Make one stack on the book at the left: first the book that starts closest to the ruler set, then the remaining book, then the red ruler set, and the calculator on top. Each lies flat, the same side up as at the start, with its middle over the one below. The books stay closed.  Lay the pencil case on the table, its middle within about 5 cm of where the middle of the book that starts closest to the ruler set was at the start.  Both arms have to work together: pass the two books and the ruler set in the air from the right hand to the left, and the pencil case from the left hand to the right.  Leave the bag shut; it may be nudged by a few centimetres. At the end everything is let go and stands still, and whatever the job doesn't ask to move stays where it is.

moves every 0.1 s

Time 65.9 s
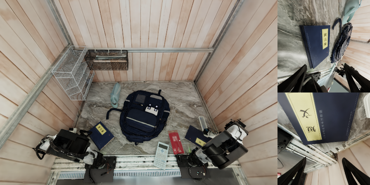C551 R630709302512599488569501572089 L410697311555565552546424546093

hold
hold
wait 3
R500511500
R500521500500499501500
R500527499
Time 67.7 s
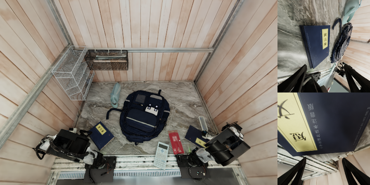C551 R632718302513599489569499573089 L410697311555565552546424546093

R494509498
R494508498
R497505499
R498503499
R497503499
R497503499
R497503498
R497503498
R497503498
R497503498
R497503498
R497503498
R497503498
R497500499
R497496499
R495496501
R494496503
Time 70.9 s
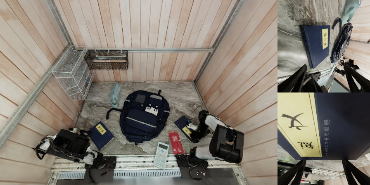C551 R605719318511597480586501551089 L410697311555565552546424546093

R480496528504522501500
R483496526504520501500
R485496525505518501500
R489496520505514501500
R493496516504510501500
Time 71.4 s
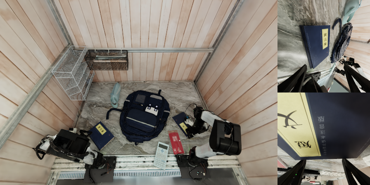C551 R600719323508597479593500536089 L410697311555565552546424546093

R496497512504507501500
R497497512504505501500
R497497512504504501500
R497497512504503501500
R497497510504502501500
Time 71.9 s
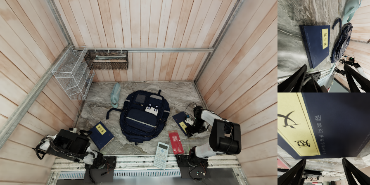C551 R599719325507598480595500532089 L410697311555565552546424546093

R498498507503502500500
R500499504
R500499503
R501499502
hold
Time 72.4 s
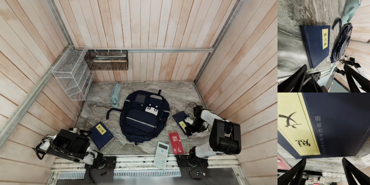C551 R599719326506598481595500530089 L410697311555565552546424546093

hold
R496499504
R492499508
R488499513
R487501515501501501500
R485502520502504502500
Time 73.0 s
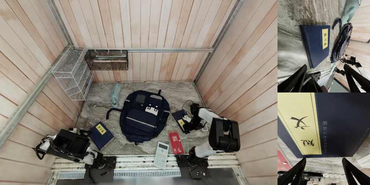C551 R595718331507598484595499531089 L410697311555565552546424546093

R482502525503507502500
R481502532504511502500
R480504535506515502500
R483505534506517502500
R485505532506518502500
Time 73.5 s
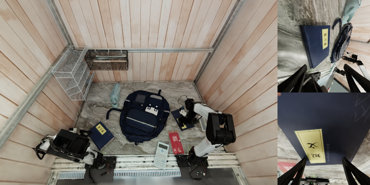C551 R589718342504599489598499522089 L410697311555565552546424546093

R487505532506518501500
R489505532507517501500
R490505532505517500500
R492505532504517500500
R494505533502517500500
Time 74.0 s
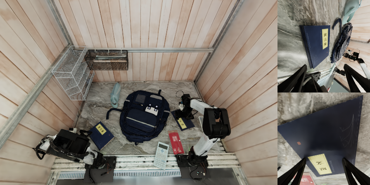C551 R583718357501600497600499500089 L410697311555565552546424546093

R496505531501517499500
R497505530499516499500
R498505528498516499500
R500505524497515499500
R501505520496514500500
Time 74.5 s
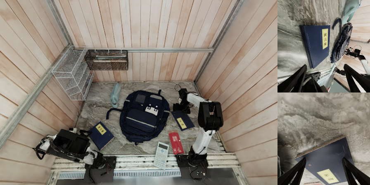C551 R582718371501600501598499480089 L410697311555565552546424546093

R502505514496510500500
R503505509496507500500
R502504498496504499500
R502502490496503499500
R501490485496504499500
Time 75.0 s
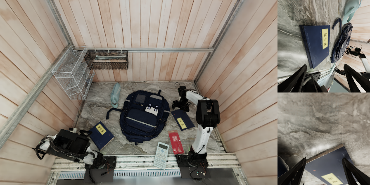C551 R581718376501600500596500472089 L410697311555565552546424546093

R500478482496506499500
R498463482496517499500
R496448485498527499500
R495445490500538499500
R494450489499544499500
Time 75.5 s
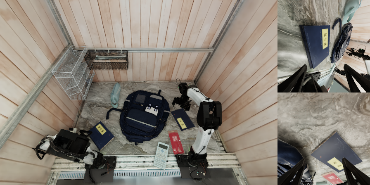C551 R579705375500600500586500448089 L410697311555565552546424546093

R494464489497547500500
R493473491495549500500
R492484497495550500500
R492493502496551499500
R492510509494551499500
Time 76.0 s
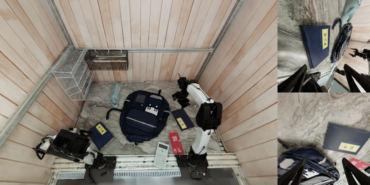C551 R574695377499600502543502410089 L410697311555565552546424546093

R492522514493551499500
R494530523494549499500
R494532528495548499500
R497529527497536499500
R499526524497524498500
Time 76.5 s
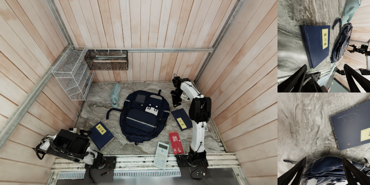C551 R570705389498600499491499400089 L410697311555565552546424546093

R501517511497513498500
R502509502497507498500
R503505494497503498500
R504503494497501498500
R504503494497500498500
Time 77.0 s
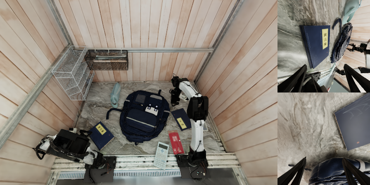C551 R569708392498600500482499402089 L410697311555565552546424546093

R504503494497500498500
R504504494497500498500
R504503494497500498500
R503503495498500498500
R503503496
R503503497
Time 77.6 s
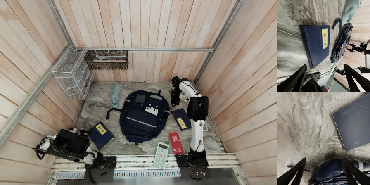C551 R570708391499600498482498402089 L410697311555565552546424546093

R502503498
R501502499
hold
hold
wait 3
R503496490499493500500
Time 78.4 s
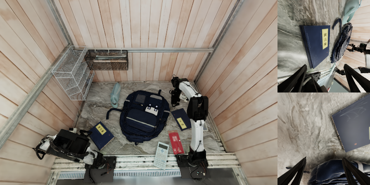C551 R570709390500600497482497402089 L410697311555565552546424546093

R506491479499486501500
R512481463500474501500
R516464458504465503500
R519453456507457505500
R520454455508453505500
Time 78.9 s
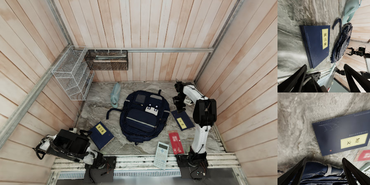C551 R575704371501599490514490402089 L410697311555565552546424546093

R519464452505451505500
R518471450503449505500
R517475451502448504500
R517478449502448504500
R516482450501448504500
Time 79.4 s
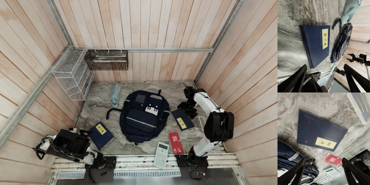C551 R583696350500600490566492425089 L410697311555565552546424546093

R516486451501448504500
R516493455501447504500
R515499457500447504500
R513507461500447503500
R512514466501447503500
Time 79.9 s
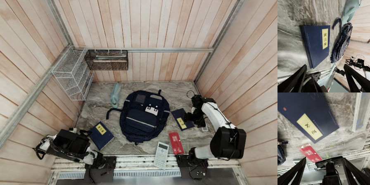C551 R590696331502599487597495475089 L410697311555565552546424546093

R509524474502448504500
R509531483503450504500
R506532496504462503500
R504529505506474502500
R502516513508485502500
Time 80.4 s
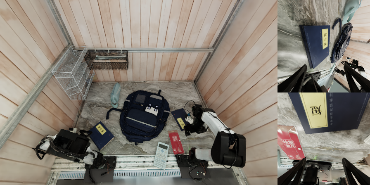C551 R592709322503599484598500520089 L410697311555565552546424546093

R502507513507491501500
R501501512506495501500
R500500508504497501500
R500499506503498502500
R500499505502498502500
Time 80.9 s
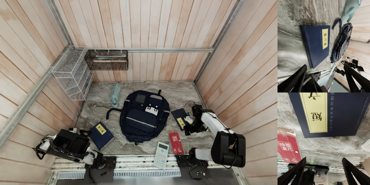C551 R593710324504599488597499525089 L410697311555565552546424546093

R499499504502498502500
R499499503
R499499502
R498499502
R498499501
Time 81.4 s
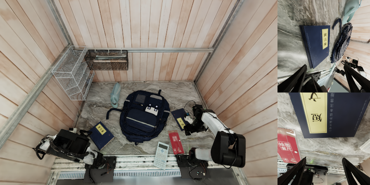C551 R593710325504599489596499527089 L410697311555565552546424546093

R498499501
hold
hold
hold
hold
R500508507
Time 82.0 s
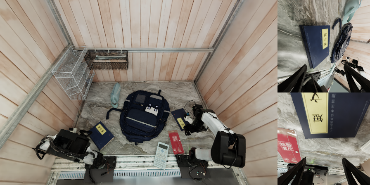C551 R592710325503599490596500527089 L410697311555565552546424546093

R501516513500501499500
R501521515
R501523514
R501519511
R501518508
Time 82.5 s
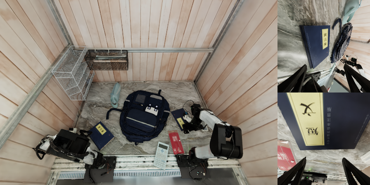C551 R593715330503599490596500526089 L410697311555565552546424546093

R501517506
R500517504
R500513502
R500509499
R499506498
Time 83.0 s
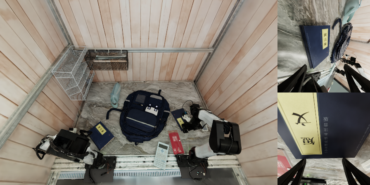C551 R593719333503600492596499526089 L410697311555565552546424546093

R499506496
R499506495
R499506495
R499505495
R500503497
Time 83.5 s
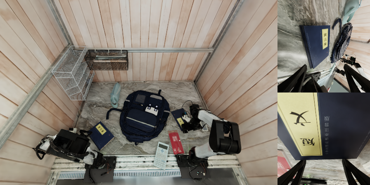C551 R593720332503600491597499526089 L410697311555565552546424546093

R500503497
R500503497
R500503497
R500503497
R500503497
R500502497
R500502497
R500502497
R500503498
R500500499
R499497501
R496497508499501500500
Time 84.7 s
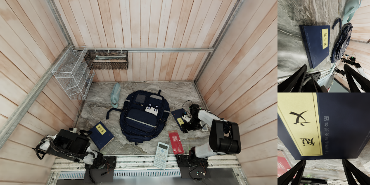C551 R593720332503599491597499525089 L410697311555565552546424546093

R494497514
R490497523500504500500
R486497531502507501500
R484497539504511501500
R484497544506513502500
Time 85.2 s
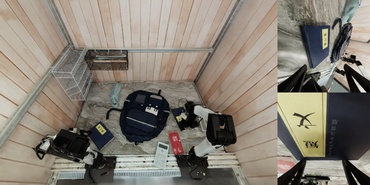C551 R589720336505598483597499522089 L410697311555565552546424546093

R486497547507516501500
R500500500500500500500
R500500500500500500500
R503500492
R502500496
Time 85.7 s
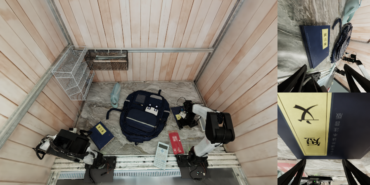C551 R587720338504598482598499518089 L410697311555565552546424546093

R502500497
R502499507504499501500
R502497518508501502500
R498497527508504502500
R494497536507508501500
R491496545507512501500
R490496548507514501500
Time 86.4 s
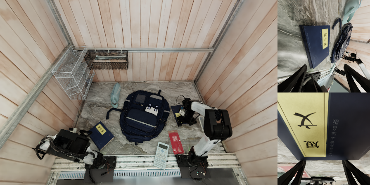C551 R586720344503598482599499512089 L410697311555565552546424546093

R490496548507515501500
R491496548507516500500
R492496547507516500500
R494496547506517500500
R496497546506517500500
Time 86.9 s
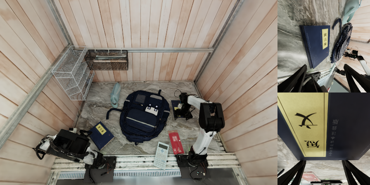C551 R582720358500599484600499494089 L410697311555565552546424546093

R497496545505517500500
R499496541505515499500
R500496538504514499500
R501497532504511499500
R503497528504508499500
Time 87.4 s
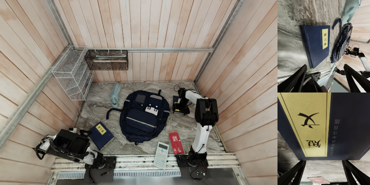C551 R581720369498599485598499478089 L410697311555565552546424546093

R503496517504505499500
R503495510504503499500
R502486505504504499500
R501477502504505499500
R501474503504514498500
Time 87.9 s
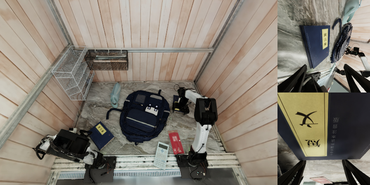C551 R581720370497599484596498472089 L410697311555565552546424546093

R501471506505523498500
R500467511505534498500
R499465516506541498500
R497465523507546499500
R495468525507549499500
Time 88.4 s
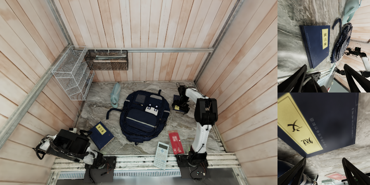C551 R580715373496599487577494436089 L410697311555565552546424546093

R493472527505550500500
R491476528503551500500
R489483531502551500500
R487490532500551500500
R486493533500550501500
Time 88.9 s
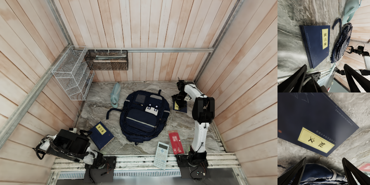C551 R575710384493600494527496404089 L410697311555565552546424546093

R486492536500548501500
R489491530500540501500
R492491525500533500500
R496491512500522500500
R499490505500513500500
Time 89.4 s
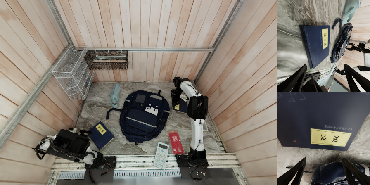C551 R570711394491600497485496401089 L410697311555565552546424546093

R501490501500507500500
R502489502501503500500
R502489503
R502490504
R502491503
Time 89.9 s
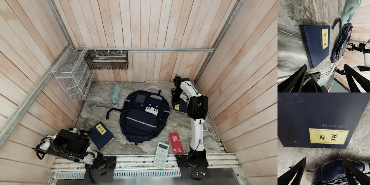C551 R570710394491600498481496402089 L410697311555565552546424546093

R502494501
R502496500
R501497501
R501497501
R500497501
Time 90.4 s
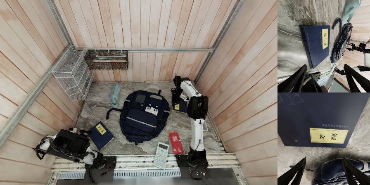C551 R570709394491600497481496402089 L410697311555565552546424546093

R500498501
R500498501
R500498501
R500498501
R500498501
R500498501
R500498501
R500498501
R500498501
hold
R501498502
R501497503501501500500
R501498504
R501500502
R501502499
R502504497
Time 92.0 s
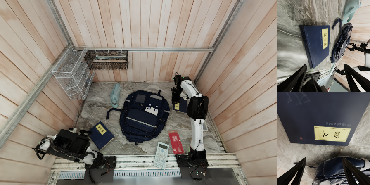C551 R570707396491600500481499402089 L410697311555565552546424546093

R502505496
R502505497
R502505497
R501505498
R501505498
R501505499
R500505499
R500505499
R500505499
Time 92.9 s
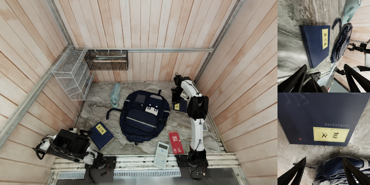C551 R571708396491600499481498402089 L410697311555565552546424546093

R500504499
R500503499
R500502499
hold
hold
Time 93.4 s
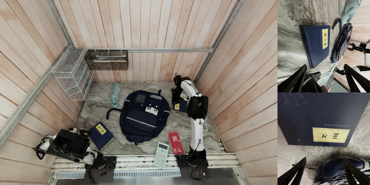C551 R571708395491600499481497402089 L410697311555565552546424546093

R500510507500501500480
R501520513500501500480
R500525517500501500489
R500522519
R499512518504501500500
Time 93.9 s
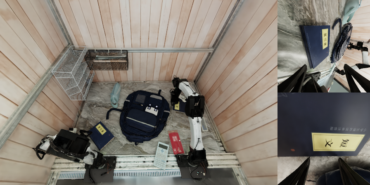C551 R571717397491599494480493402070 L410697311555565552546424546093

R499505517505501500500
R499503515505501500500
R499505515504501500500
R499504512503500500500
R499504509
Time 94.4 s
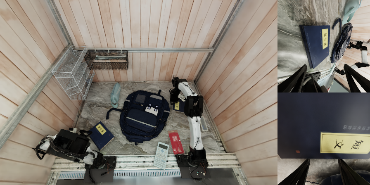C551 R570720401491600498480496402070 L410697311555565552546424546093

R500504505
R500504504
R500503504
R500503504
R500503503
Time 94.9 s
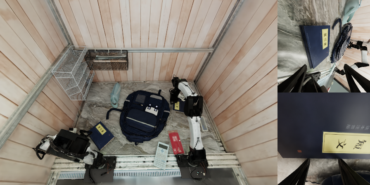C551 R570720402491600498480497402070 L410697311555565552546424546093

R500503501
R500503501
R500503500
R500503499
R500503499
R500503499
R500503499
R500503499
R500503499
R500503499
R501500500
R503498502
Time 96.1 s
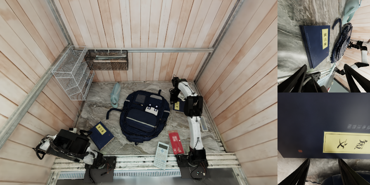C551 R570720403491600499480497402070 L410697311555565552546424546093

R503497503
R503497501
R509497497
R516497494
R525497491
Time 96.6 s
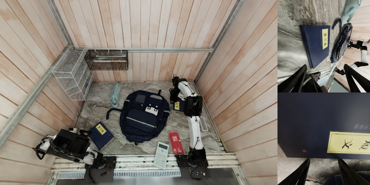C551 R571720404490600500480498402070 L410697311555565552546424546093

R534497488499499499500
R541497485498498498500
R545497483498497497500
R547497482497495496500
R546497481497494496500
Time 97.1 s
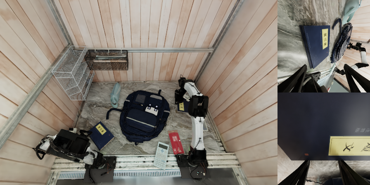C551 R582720403487599501483499402070 L410697311555565552546424546093

R546497481497491495500
R546497480497489495500
R547497481497487494500
R548497481497485494500
R548497482497483494500
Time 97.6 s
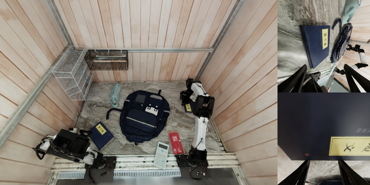C551 R595720399486599500494499400070 L410697311555565552546424546093

R547497483498482494500
R543497486498484494500
R541497488498486495500
R537496490498490495500
R534496491498493496500
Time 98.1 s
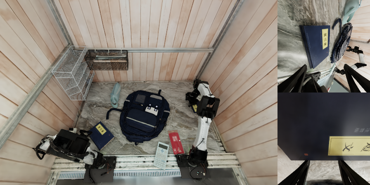C551 R609720397487599498508499400070 L410697311555565552546424546093

R525496492498496496500
R517497493498497496500
R511497494498498496500
R509497494498498496500
R509497494498498496500
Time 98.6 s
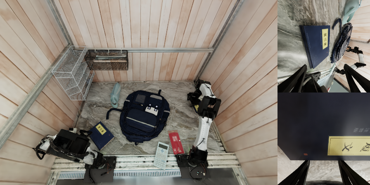C551 R612720396487599498510499401070 L410697311555565552546424546093

R509497494498498496500
R508497494498499496500
R507497495498500497500
R506497495
R505497496
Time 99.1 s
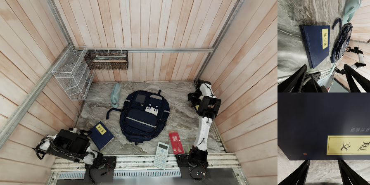C551 R614720395490599496513497401070 L410697311555565552546424546093

R502497498
R499497499
R498498501
R497498502
R497498502
R497498501
R497498502
R497498502
R497498502
R497498502
